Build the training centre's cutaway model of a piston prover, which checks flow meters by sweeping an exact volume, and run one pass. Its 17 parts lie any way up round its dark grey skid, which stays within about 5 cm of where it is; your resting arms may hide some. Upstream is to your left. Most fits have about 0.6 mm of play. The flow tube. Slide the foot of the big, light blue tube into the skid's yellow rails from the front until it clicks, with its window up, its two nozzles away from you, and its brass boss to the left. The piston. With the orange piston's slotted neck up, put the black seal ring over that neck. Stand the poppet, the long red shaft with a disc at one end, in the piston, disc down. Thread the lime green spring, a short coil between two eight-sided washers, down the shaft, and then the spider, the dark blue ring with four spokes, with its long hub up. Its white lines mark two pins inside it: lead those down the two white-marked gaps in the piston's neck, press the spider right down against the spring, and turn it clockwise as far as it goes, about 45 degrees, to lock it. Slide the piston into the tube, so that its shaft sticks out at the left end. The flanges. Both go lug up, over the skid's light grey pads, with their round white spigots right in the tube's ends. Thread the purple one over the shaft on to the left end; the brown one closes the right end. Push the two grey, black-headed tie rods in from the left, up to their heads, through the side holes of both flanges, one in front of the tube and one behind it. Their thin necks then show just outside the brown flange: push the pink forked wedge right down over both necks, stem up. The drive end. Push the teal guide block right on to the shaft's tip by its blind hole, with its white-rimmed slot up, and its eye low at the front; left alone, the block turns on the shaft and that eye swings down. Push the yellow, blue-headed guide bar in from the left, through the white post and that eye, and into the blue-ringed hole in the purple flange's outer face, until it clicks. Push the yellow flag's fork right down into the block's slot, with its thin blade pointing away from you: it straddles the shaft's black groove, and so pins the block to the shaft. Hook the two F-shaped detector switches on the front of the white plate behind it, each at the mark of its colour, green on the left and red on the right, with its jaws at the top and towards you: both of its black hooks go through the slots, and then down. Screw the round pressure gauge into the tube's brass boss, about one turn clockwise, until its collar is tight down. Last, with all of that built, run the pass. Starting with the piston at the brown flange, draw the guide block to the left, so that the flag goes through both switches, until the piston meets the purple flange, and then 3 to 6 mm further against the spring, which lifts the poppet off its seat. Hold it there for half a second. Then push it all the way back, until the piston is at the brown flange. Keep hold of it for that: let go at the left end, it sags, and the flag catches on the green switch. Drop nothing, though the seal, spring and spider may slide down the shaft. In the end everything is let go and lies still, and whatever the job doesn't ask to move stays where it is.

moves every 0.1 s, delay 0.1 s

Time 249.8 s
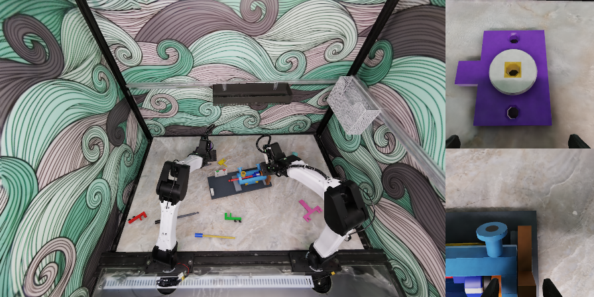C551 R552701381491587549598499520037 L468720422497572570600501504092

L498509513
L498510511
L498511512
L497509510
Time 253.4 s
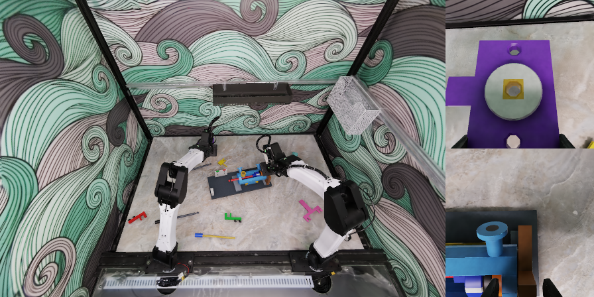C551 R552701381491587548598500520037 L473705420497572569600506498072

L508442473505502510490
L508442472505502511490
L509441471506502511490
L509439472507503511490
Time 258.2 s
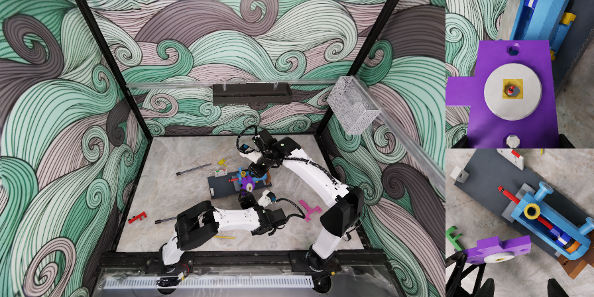C551 R529675360471594520564504577045 L521697343479541589540586469072

R493503487496490499500
R492504488496490499500
R492504487496490499500
R492504488496491499500
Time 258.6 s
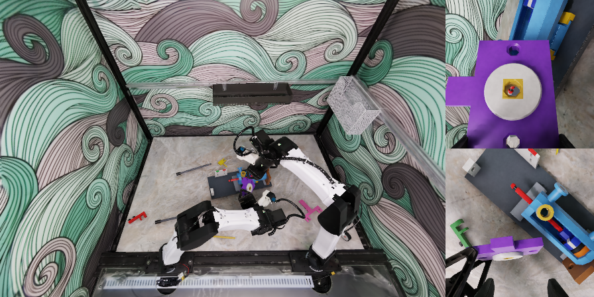C551 R527675358470594515557505582045 L521697343479541589539587469072

R492504488496491499500
R493503488496492500500
R496503490497494500500
R498502491497496500500
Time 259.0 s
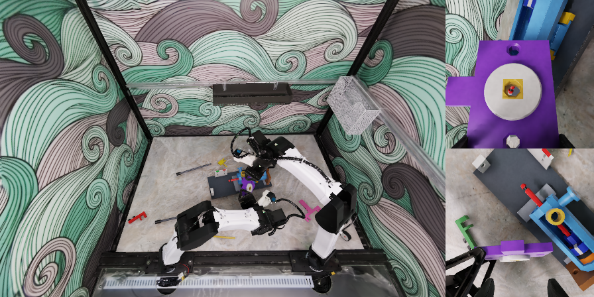C551 R525676356470595511552506585045 L521697343479541589539587469072

R499502493498497500500
R499502493498497500500
R499502493498497500500
R499502493498498500500
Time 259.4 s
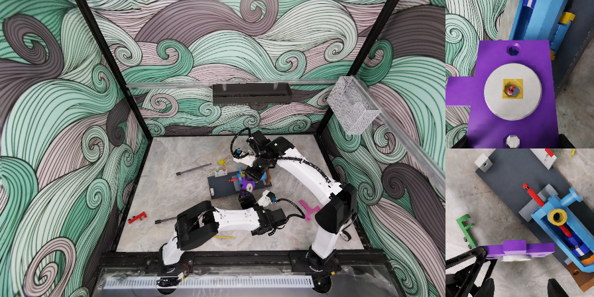C551 R525676356469595511551507586045 L521697343479541589539587469072

R500502494498498500500
R501502495
R501502496
R502502497
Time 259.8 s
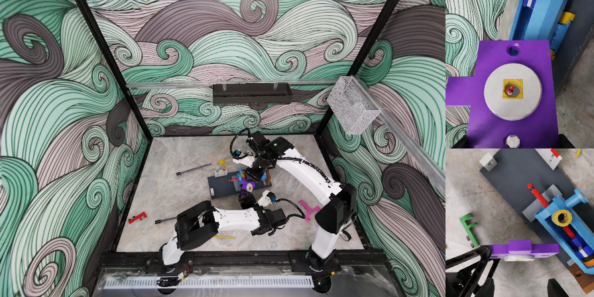C551 R524676355469595509549508587045 L521697343480541589539586469072

R502501498
hold
hold
hold
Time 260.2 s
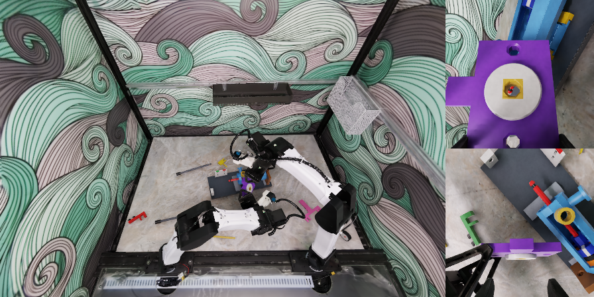C551 R524677354469595508549508587045 L521697343480542589540586469072

hold
R496508502
R492516504
R491518505500499501500
R489516508
R489515510
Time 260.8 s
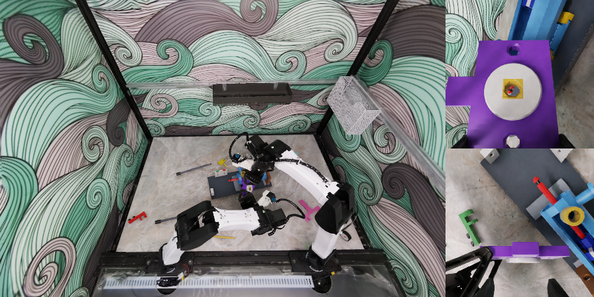C551 R524681353470595507548509587045 L521697343480542589540586469072

R489516509
R491515507
R491514507
R492513507
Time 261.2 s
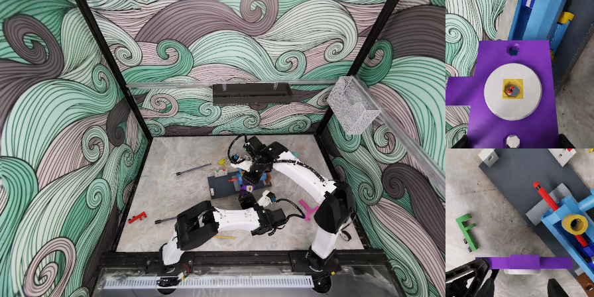C551 R522684354469595507547509588045 L521697343480542589540586469072

R492514507
R492516506
R493514506
R494511505
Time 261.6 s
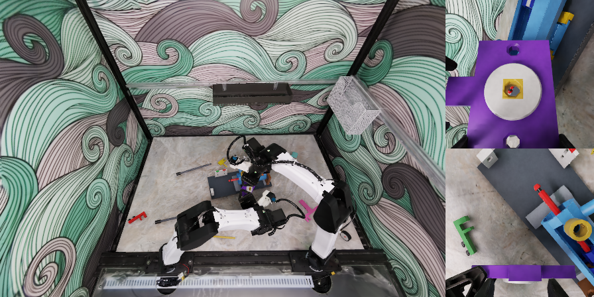C551 R521686354469595507547509588045 L521697343480542589540586469072

R495508506
R496507505
R496507505
R496507504
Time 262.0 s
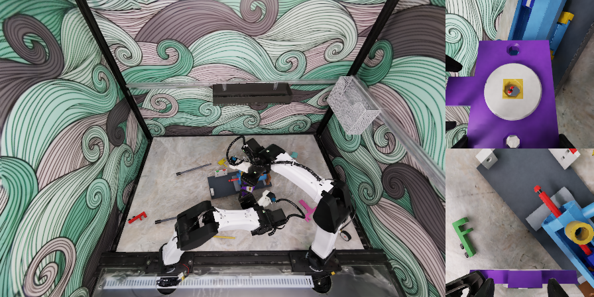C551 R521687355468595507546509588045 L521697343480542589540586469072

R497506504
R498504502
R499501501
hold
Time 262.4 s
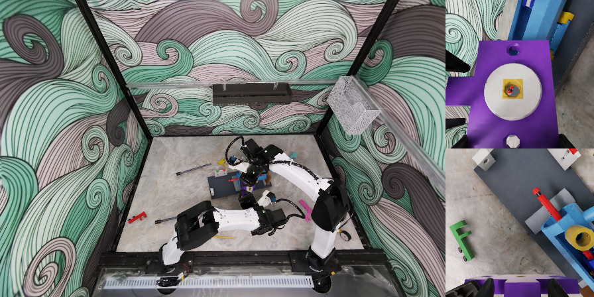C551 R520689356469595507547509588045 L521697343480542589540586469072

hold
hold
hold
R501500500500500500460
R501500500500500500460
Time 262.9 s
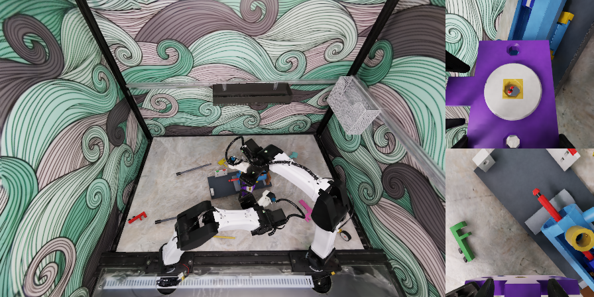C551 R520689356469595508548509587035 L521697343480542589540586469072

R500500500500500500475
R500500499500500500474
R500500499500500500474
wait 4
L501500500500500501515
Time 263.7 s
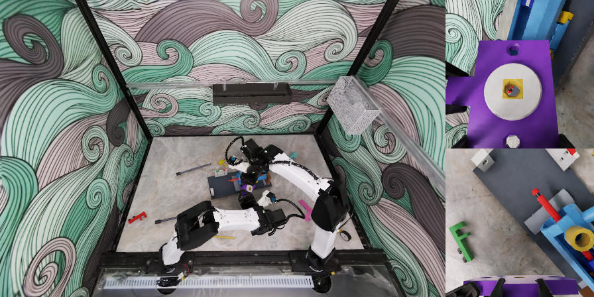C551 R520689356469595508548509587026 L521697343480542589540586468072

L501499500500500501515
L500499500500500501514
R500497501
R500496502
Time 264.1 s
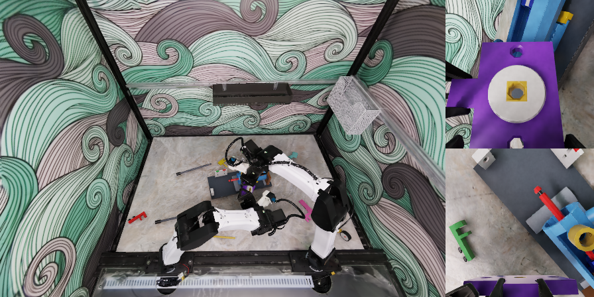C551 R520690355469595507548509587026 L521697343480542589540586468086

R500497502
R500497502
R500497502
R500497502
R500497502
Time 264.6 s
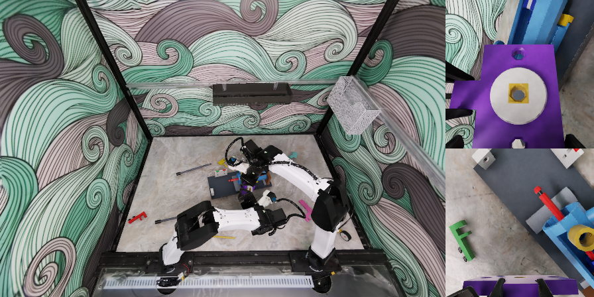C551 R520690355469595507548509587026 L521697343480542589540586469086

R500497502
R500497502
R499497501
R499497501
R499497501
R500497501
R500498501
